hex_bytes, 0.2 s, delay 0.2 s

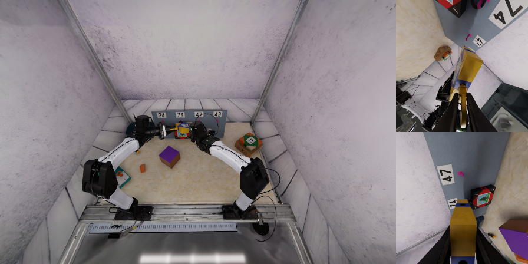R -29 618 566, -24 44 86, -7 88 -47, 30. L -157 600 551, 88 26 41, -13 -70 71, 12. Camera 893, 0 75 66, 100 0 0

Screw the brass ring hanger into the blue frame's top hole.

800800800800800800FFF7F080E83B800800800FFF
